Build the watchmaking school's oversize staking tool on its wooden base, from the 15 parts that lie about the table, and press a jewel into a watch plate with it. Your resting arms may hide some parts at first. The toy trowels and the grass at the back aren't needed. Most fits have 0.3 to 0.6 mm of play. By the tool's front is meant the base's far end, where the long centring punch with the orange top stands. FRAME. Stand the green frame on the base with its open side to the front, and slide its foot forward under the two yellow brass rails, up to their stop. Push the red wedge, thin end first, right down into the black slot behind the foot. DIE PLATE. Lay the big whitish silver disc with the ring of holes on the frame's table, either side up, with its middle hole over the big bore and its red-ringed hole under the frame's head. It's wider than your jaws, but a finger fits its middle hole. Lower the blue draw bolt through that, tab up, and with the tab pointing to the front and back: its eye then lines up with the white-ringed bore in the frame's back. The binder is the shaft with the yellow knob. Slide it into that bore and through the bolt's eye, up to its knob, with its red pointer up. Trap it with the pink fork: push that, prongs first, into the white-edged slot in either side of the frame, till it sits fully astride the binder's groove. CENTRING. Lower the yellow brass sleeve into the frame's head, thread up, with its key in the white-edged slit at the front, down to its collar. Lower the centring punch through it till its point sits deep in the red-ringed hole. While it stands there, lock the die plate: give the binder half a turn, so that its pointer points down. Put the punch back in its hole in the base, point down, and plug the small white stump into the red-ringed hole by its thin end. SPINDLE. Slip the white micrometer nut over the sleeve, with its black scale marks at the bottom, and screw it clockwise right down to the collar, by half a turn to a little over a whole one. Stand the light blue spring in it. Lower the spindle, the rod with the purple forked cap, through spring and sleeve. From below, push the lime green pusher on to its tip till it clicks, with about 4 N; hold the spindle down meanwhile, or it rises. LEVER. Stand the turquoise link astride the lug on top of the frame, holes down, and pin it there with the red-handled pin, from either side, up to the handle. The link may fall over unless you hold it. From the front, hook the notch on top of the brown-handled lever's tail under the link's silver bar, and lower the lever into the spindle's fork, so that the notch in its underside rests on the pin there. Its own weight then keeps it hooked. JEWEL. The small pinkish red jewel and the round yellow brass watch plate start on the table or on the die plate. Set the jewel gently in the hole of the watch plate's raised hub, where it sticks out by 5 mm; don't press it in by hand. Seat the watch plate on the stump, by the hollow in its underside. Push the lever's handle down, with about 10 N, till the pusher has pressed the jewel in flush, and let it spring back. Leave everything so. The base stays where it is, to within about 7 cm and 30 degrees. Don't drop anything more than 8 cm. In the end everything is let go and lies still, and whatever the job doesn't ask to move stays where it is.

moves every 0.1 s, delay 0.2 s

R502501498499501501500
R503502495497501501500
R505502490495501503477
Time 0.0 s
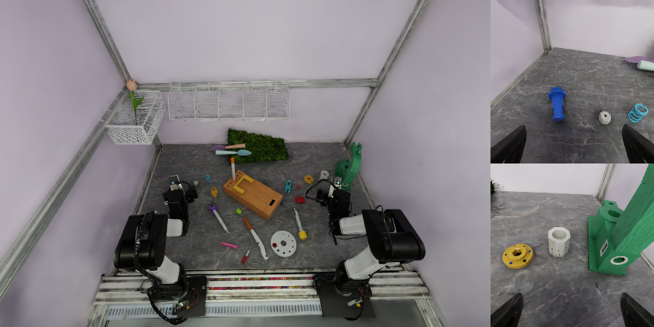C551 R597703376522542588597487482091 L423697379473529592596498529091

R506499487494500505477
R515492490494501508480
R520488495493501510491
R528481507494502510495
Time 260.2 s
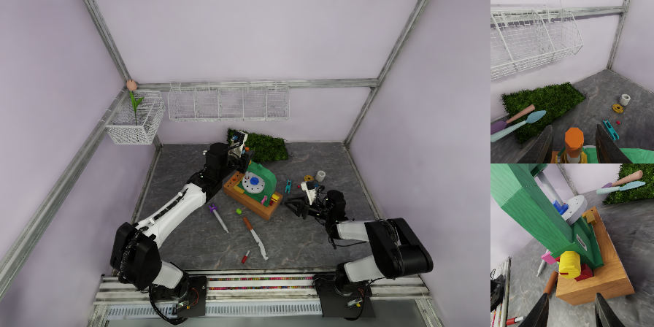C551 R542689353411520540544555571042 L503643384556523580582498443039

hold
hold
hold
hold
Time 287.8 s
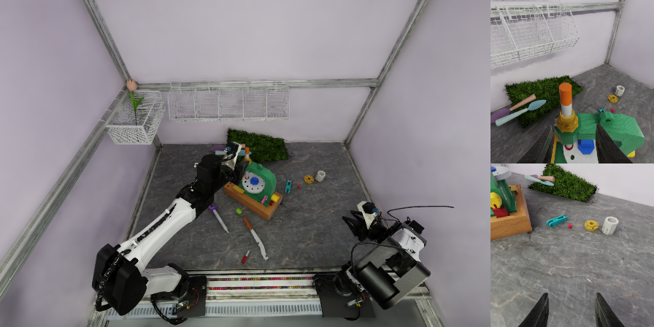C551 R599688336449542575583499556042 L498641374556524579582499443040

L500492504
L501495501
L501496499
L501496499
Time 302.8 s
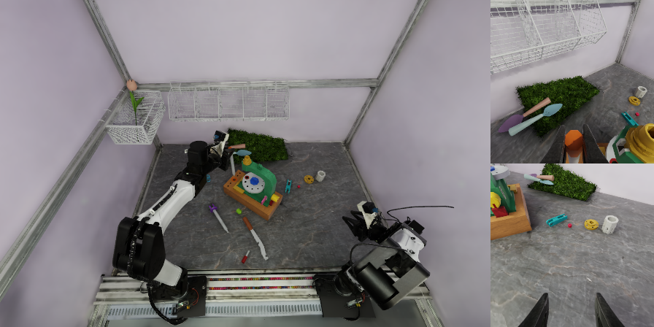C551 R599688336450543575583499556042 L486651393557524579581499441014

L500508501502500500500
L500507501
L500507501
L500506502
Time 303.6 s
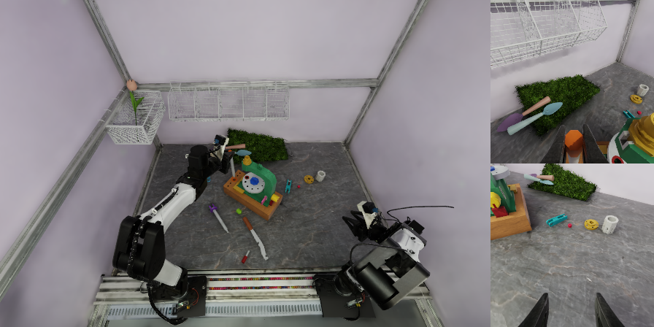C551 R599688336450543575583499556042 L485655392557522579581500441014

L501508502
L501508502
L501508502
L500508502
L500508502
L500508502
L500506501
L500504500
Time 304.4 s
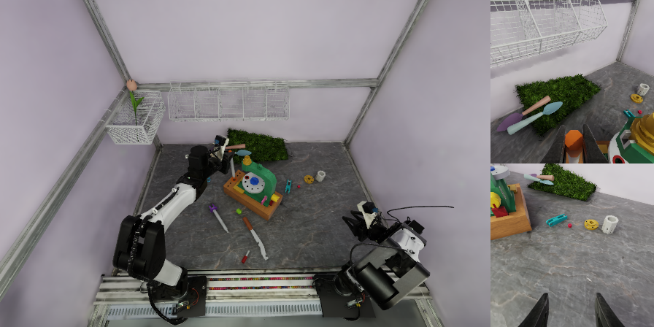C551 R599688336450543575583499556042 L486656393557523579581500441014

hold
hold
L500502500499500500509
L500502500
L499504500
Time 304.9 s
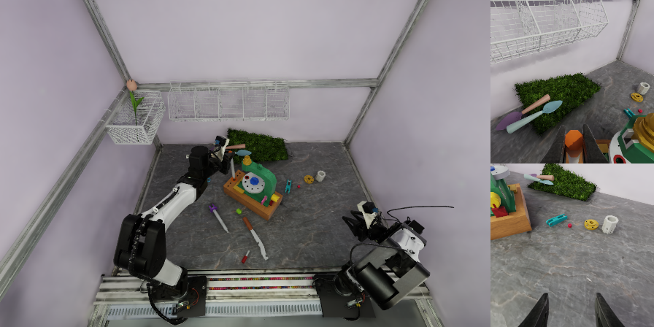C551 R599688336450543575583499556042 L486657393557524579581500441014

L499506500
L500507500
L500507500
L500504501
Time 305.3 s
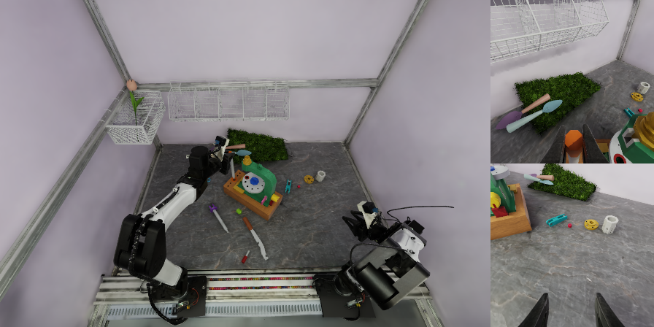C551 R599688336450543575583499556042 L485658393557525578581499441014

L500501501
L500501501
L500501501
L500502501
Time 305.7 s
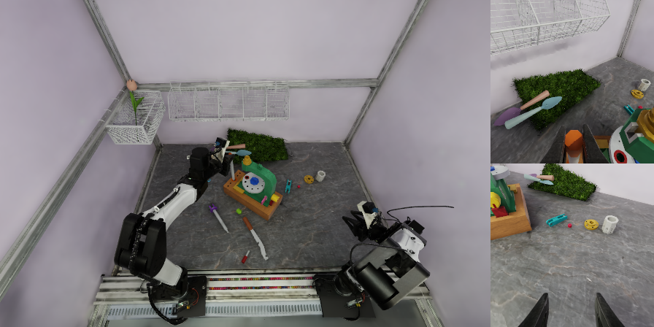C551 R600688336450543575583499556042 L485660392557526578581499441014

L501503501
L501502501
L501502502
L502503501
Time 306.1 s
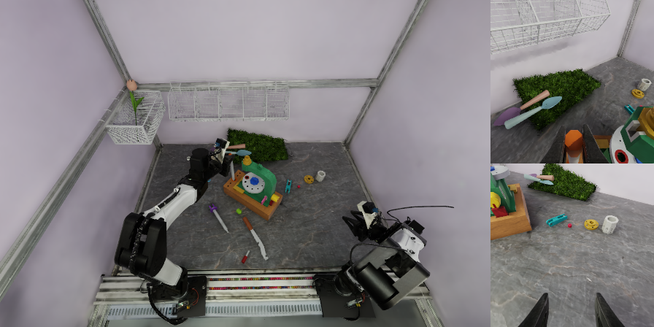C551 R600688336450543575583499556042 L485661393557526578581499441014

L504503501
L504503501
L504503502
L503503503
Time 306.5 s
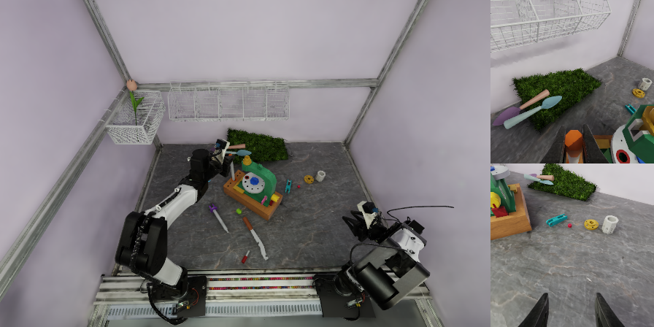C551 R600688336450543575583499556042 L485662393557526578581499441014

L503503503
L503502503
L503502503
L503502504
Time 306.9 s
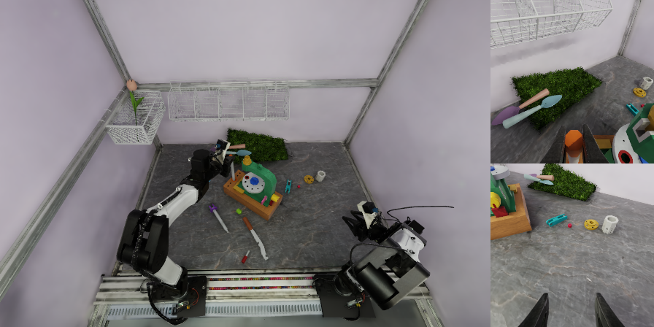C551 R600688336450543575583499556042 L486664394557526578581499441014

L503503504
L503503503502500498500
L503501503503500498500
L503500502504500498500
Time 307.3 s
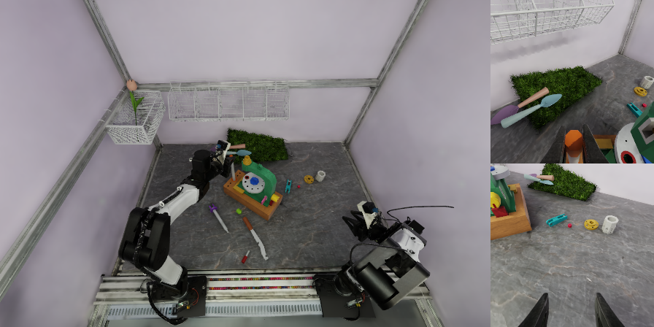C551 R600688336450543575583499556042 L486666394557527578581499441014

L504499502504500498500
L503500502504500498500
L503500503504500498500
L503501503503500498500
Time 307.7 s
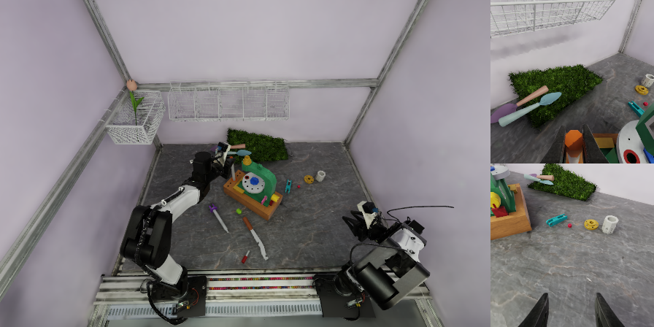C551 R600688336450543575583499556042 L486669394557526578581499441014

L503501502503500498500
L503501501502500499500
L502500501
L502500501
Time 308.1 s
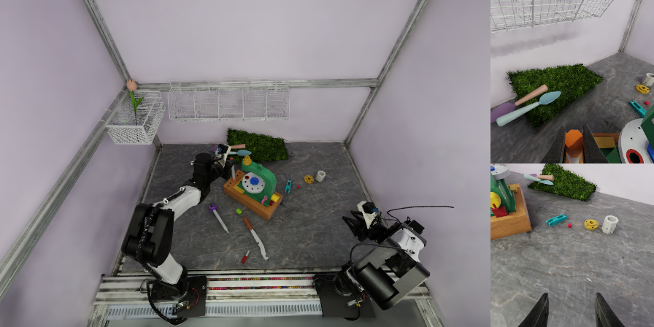C551 R600688336450543575583499556042 L486670395557526578581499441014

L502500501
L502500501
L502500501
L502500501
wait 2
L501500500501499499526
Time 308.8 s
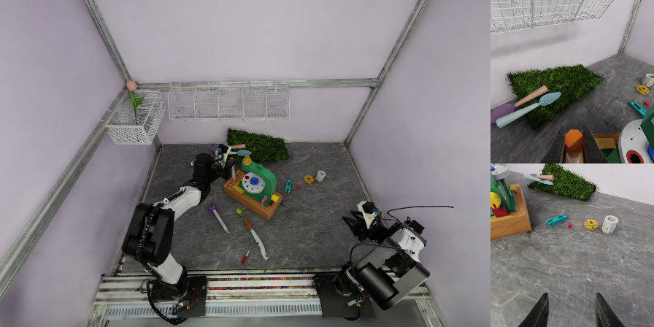C551 R600688336450543575583499556042 L486670395558525578581499441014

L500500500500499499526
L500501499499499500514
hold
hold
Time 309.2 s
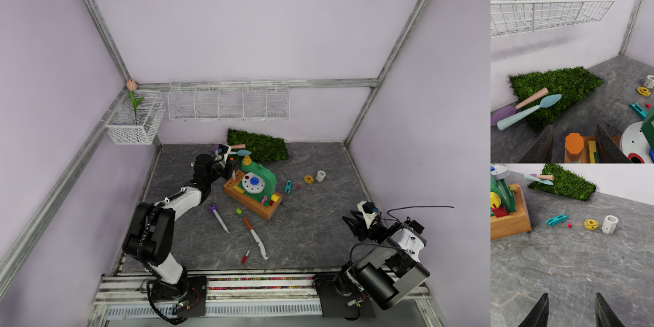C551 R600688336450543575583499556042 L487669395557523579581500441039

hold
hold
hold
hold
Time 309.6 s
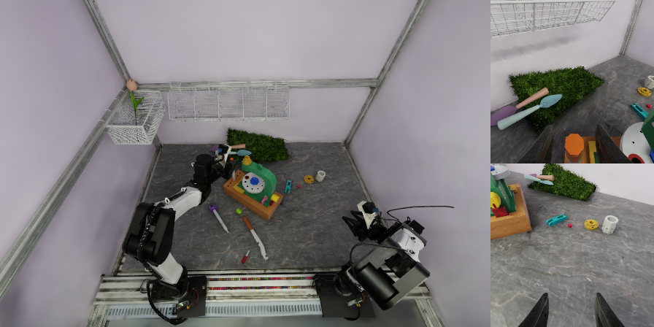C551 R600688336450543575583499556042 L487670395557524579581500442039

hold
hold
L500498500
L500497500
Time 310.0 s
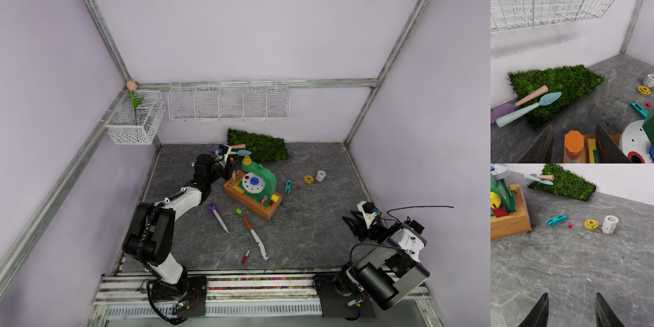C551 R600688336450543575583499556042 L487671395557525578581499442039

L500497500
L500496500
L500497500
L501497500
L500497500
L500497501
L500497501
L500497501
L500497501
L500497501
L500497501
L500497501
L500497501
L500497501
L500497501
L500497500
L500498500
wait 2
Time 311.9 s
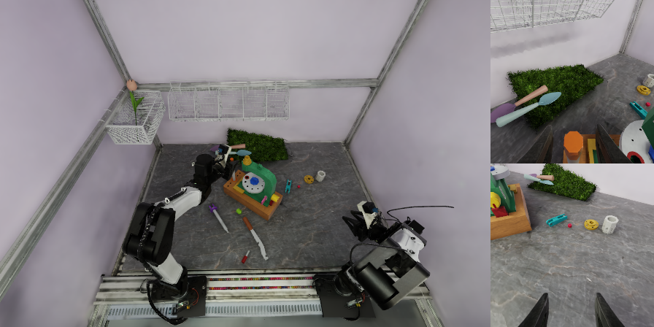C551 R600688336450543575583499556042 L487670395557525578581499442039

L497499498
L495499495500501500500
L491498488499501501500
L489500481498503501500
L484502472497504501500
L482507465496506502500
L474510472497510503508
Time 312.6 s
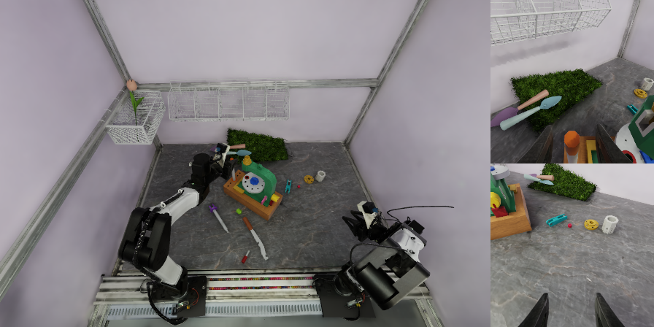C551 R600688336450543575583499556042 L484664391558522579581499441039

L467510482500513503508
L474514490499511503500
L478528492498511502500
L480537493498511502500
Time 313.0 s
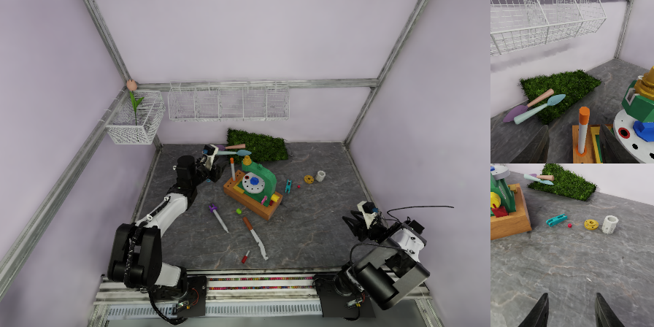C551 R600688336450543575583499556042 L471661387560519578579502438047

L476544495499510502500
L471549499498508502500
L474547497498509502500
L475544496499510502500
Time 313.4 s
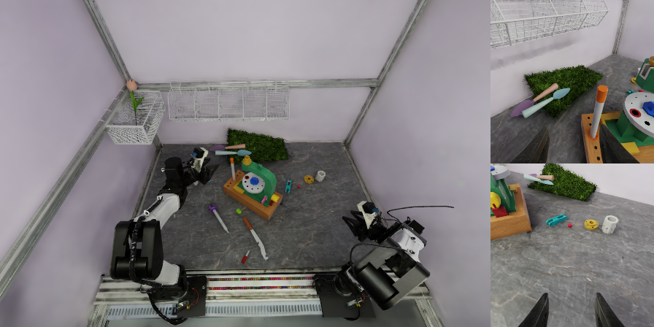C551 R600688336450543575583499556042 L462670387565521574575502434047

L483535494499508501500
L483537494499508501500
L481538494498508500500
L474545495497508500500
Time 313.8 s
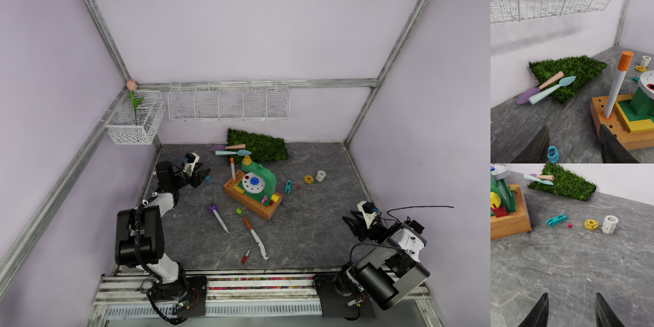C551 R600688336450543575583499556042 L455677388567521571572503431047

L480538495497507500500
L481533495499508500500
L480530496500508500500
L473536497498507499500
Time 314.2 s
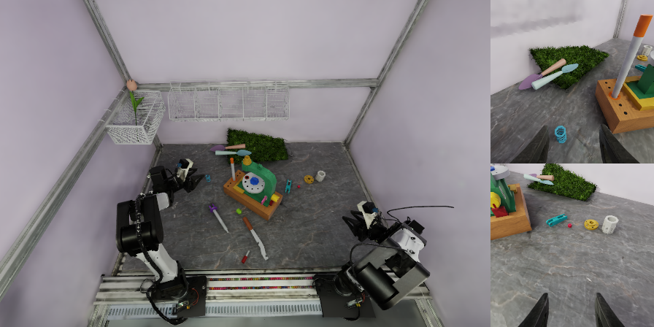C551 R600688336450543575583499556042 L445687388569523568570503428047

L480535495496506498500
L485537494496507498500
L489536493497507497500
L487537495497506497500
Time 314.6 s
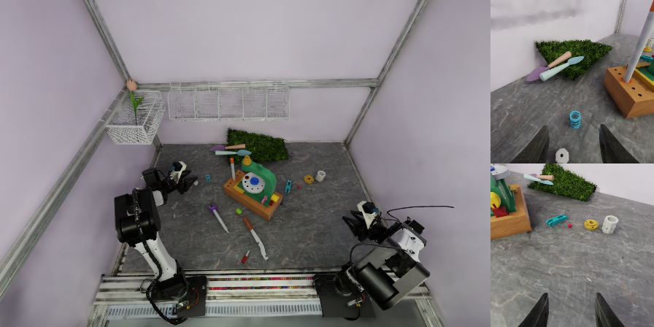C551 R600688336450543575583499556042 L437694390571523567568504427047

L488536493496505497500
L492529492496505497500
L495525493496504497500
L497524493496504496500
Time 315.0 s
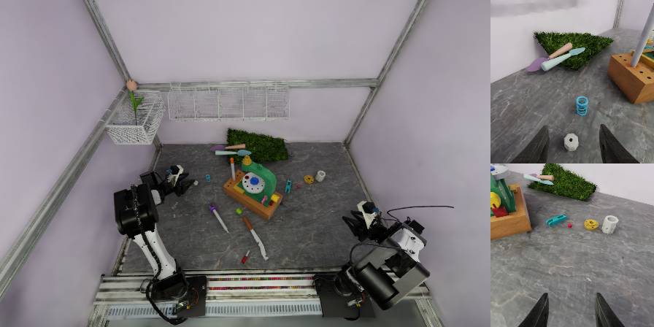C551 R600688336450543575583499556042 L432701391572524565567504426047

L498525493495503496500
L499525492495502496500
L499523492495502496500
L498522493495502496500
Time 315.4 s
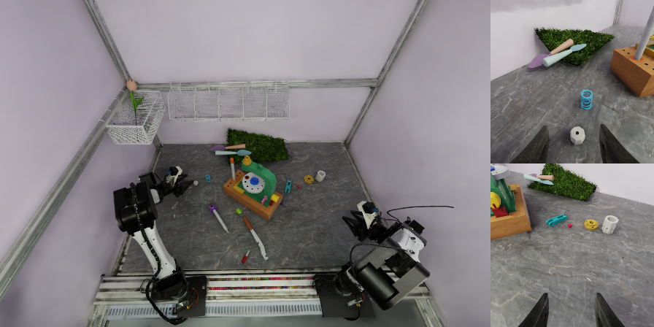C551 R600688336450543575583499556042 L431704391572524565566504425047

L497522494495502496500
L499520493495502496500
L501518491495502495500
L503517490495502495500
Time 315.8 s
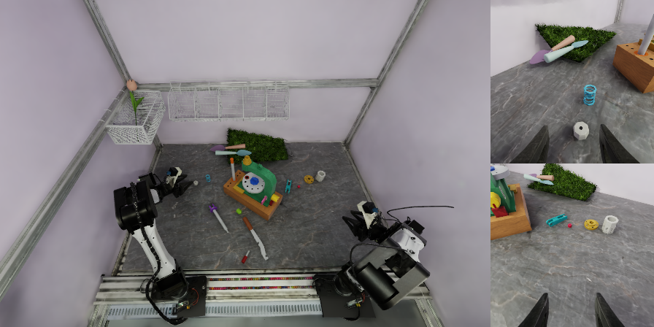C551 R600688336450543575583499556042 L429706392572524565566504425047

L503516490495502495500
L503516490495502495500
L503516490495502495500
L503514491496502496500
L503510493497501497500
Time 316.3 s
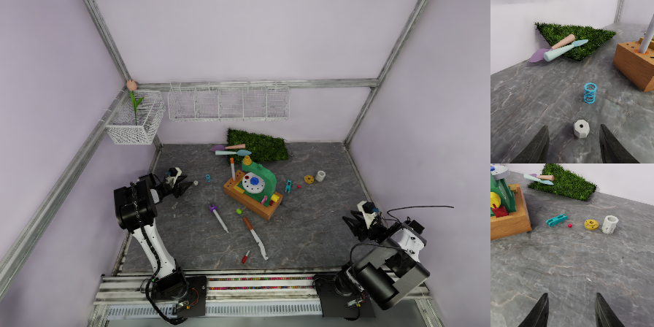C551 R600688336450543575583499556042 L429708392573524564566502425047

L503505494
L502504496
L501502498
hold
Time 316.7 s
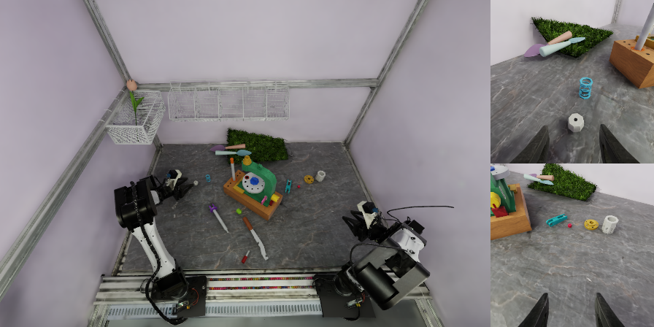C551 R600688336450543575583499556042 L430710390574524563565499424047

hold
L500501506501497501500
L501501513502493502500
L506505517502490501500
L508507519502489501500
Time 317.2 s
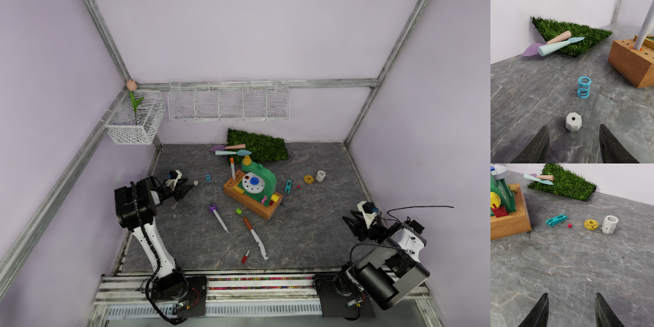C551 R600688336450543575583499556042 L430711390572524565567499426047

L508505518503490501500
L505502516503493501500
L502499514503495501500
L503500512502496501500
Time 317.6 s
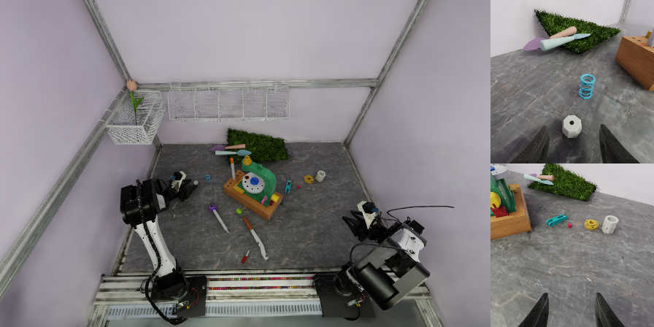C551 R600688336450543575583499556042 L434715392569524568570497429047

L504501510502497501500
L502501509501497501500
L504501508
L504502508500499501500
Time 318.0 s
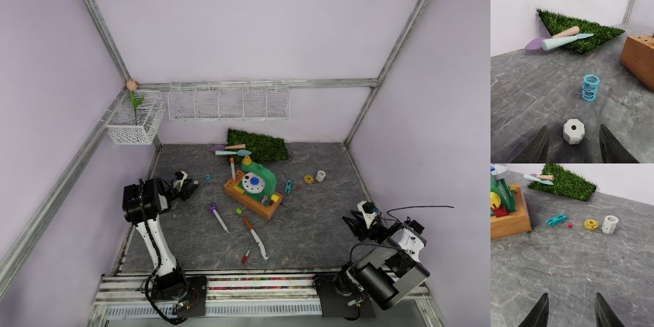C551 R600688336450543575583499556042 L434716394569523569571497430047

L504502508
L502501508
L501498508
L501498508
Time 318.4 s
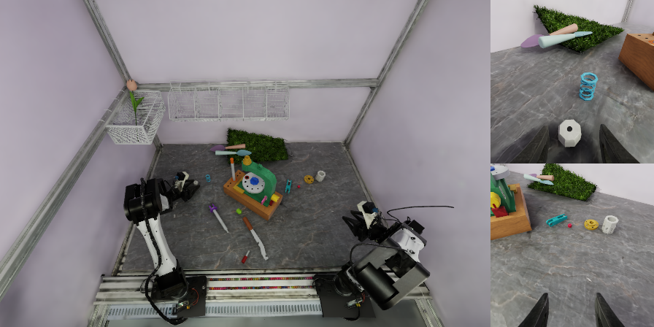C551 R600688336450543575583499556042 L436717393569523568571496430047

L501498508
L500498507
L499498506
L497498504
L498497503
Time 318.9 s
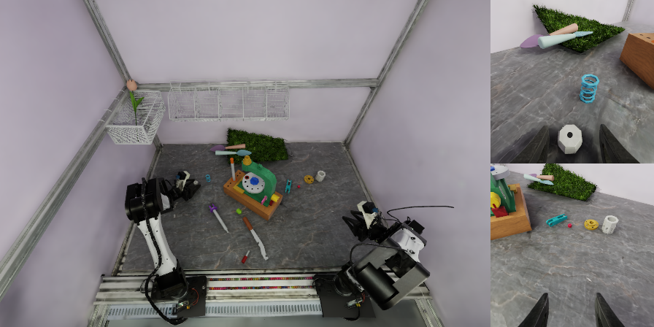C551 R600688336450543575583499556042 L436717395568524569571497430047

L499498501
L499498500
L500498500
hold
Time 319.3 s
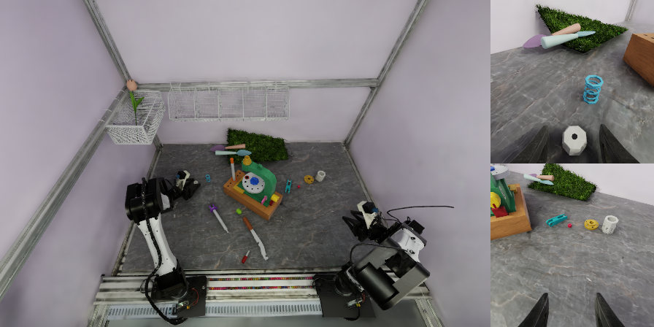C551 R600688336450543575583499556042 L436717395568524570572497431047

hold
L500499500501500500495
L500499500501500500495
L500499499500500500494
L500500499500500500494
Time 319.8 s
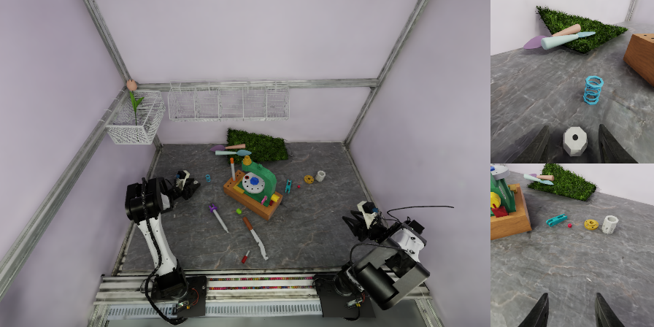C551 R600688336450543575583499556042 L436717396568524570572498431043

L501501499499500500494
L501501499499500500494
L500501499499500500494
L500501499499500500494
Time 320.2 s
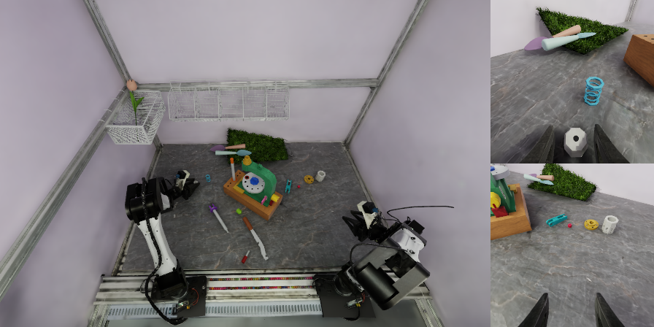C551 R600688336450543575583499556042 L436716396568523570572498431034

L500501499499500500494
L501501499499500500494
L500500499500500500494
L500500499500500500494
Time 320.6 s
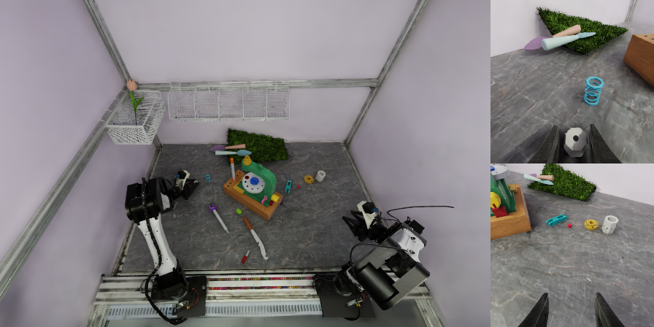C551 R600688336450543575583499556042 L436717396568524570572498431025

L500500499500500500494
L501500499500500500494
L500500499500500500495
L500500499500500500495
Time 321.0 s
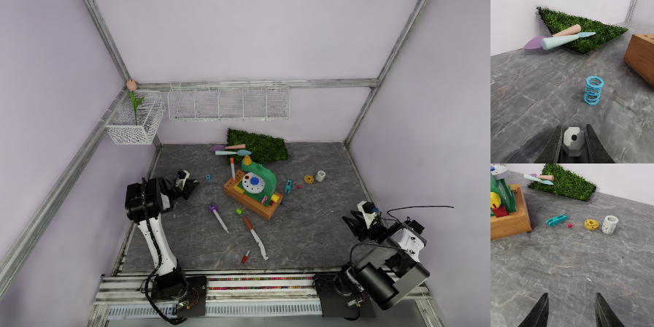C551 R600688336450543575583499556042 L436717396568524570572498431020

L500500499500500500507
hold
hold
hold
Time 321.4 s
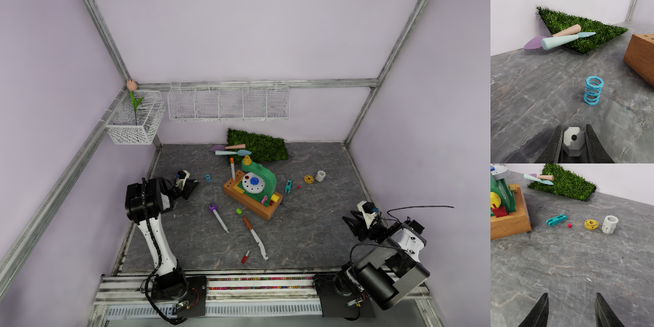C551 R600688336450543575583499556042 L436717396568524570572498431020

L501495498498500499500
L502490496496500499500
L511478490496503499500
L519465485498506500500
L526462481501509501500
L532465477502511500500
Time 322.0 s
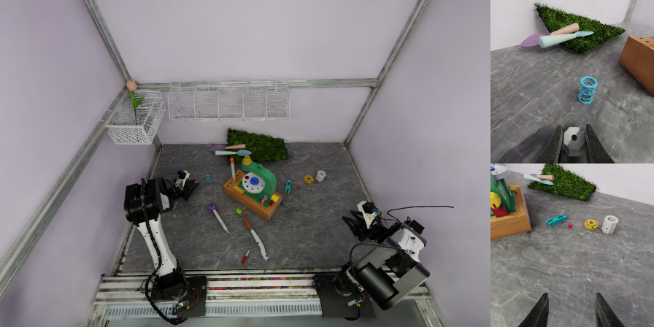C551 R600688336450543575583499556042 L439711392569526567571494430020

L534474474501512499500
L525485479499510499500
L525482481500510499500
L527477480500510499500
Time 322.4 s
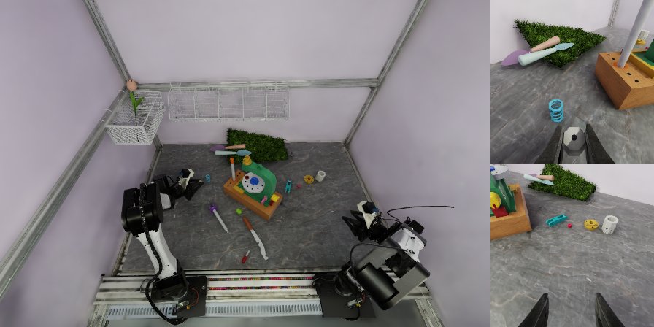C551 R600688336450543575583499556042 L447704386575526561565494424020

L531473477501511499500
L542467477501513499500
L547464477501515499500
L553462481499516499500
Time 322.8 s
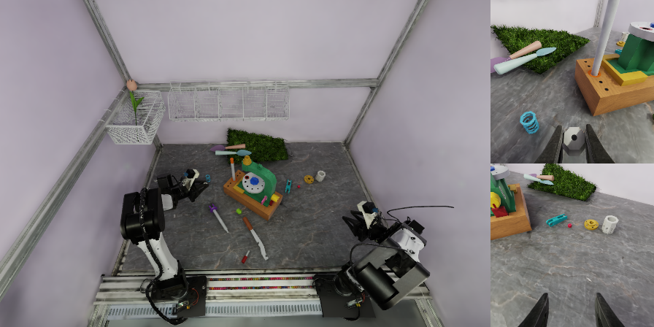C551 R600688336450543575583499556042 L456698380580527554558494419020

L554461485499516499500
L555458493500516499500
L555455500501516499500
L544458504503512499500
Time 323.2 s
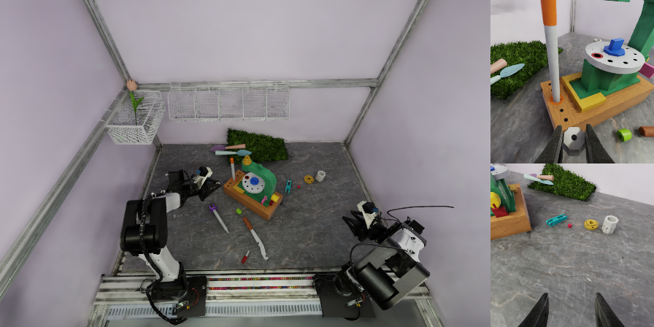C551 R600688336450543575583499556042 L477686374589526537540494408020

L533461507505509499500
L516475505503504499500
L506484505
L501490504
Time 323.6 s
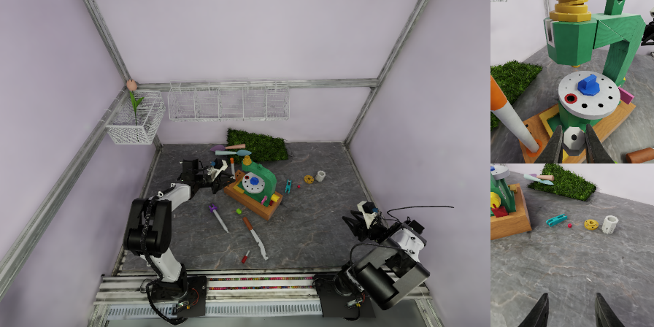C551 R600688336450543575583499556042 L488677374593525528529497404020

L500490504
L500490505
L500490505
L500490505
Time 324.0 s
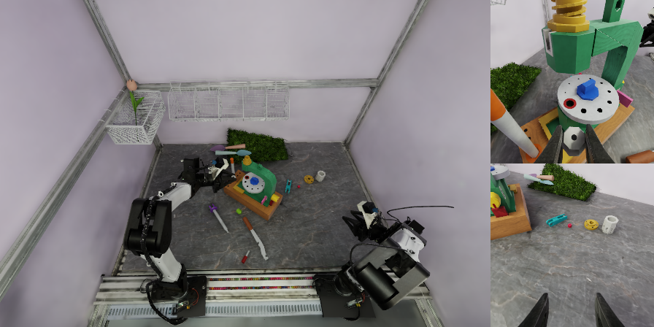C551 R600688336450543575583499556042 L488677374593525527529496404020

L500492503
L500496501
L500498500
hold
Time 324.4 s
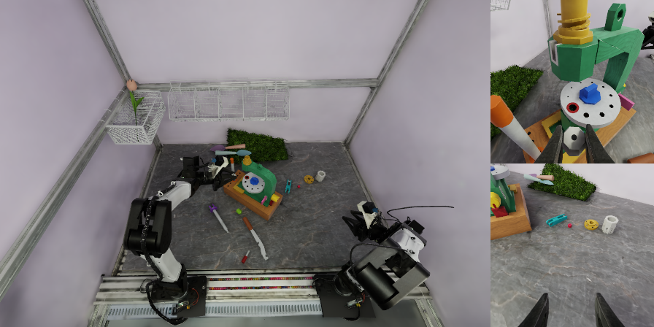C551 R600688336450543575583499556042 L488675375593524528529497404020

hold
L500498500
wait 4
L501499501
L502499502
L504500504501499501500
L506501505
L510503507501498500500
L515504509
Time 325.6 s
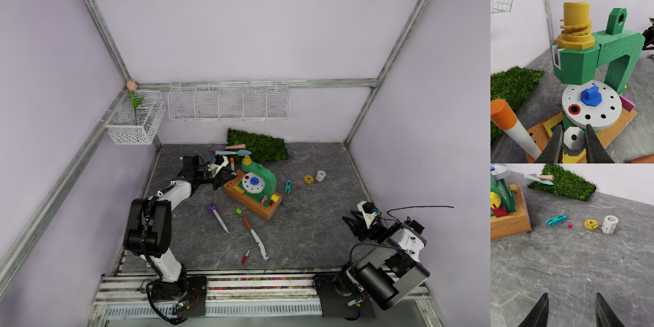C551 R600688336450543575583499556042 L488675376593524529530498405020

L520506511
L521510512
L516513512
L513515511
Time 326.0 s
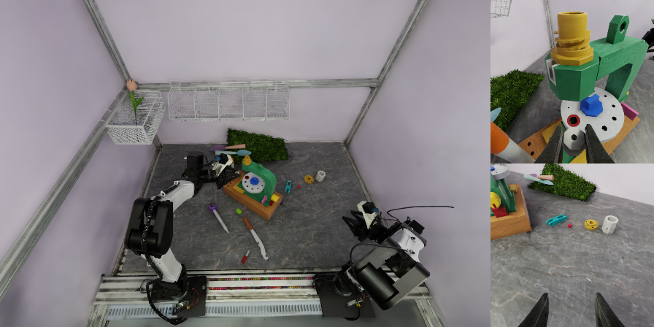C551 R600688336450543575583499556042 L494673377593523529530500405020

L511514510
L511513509
L510512508
L509512508
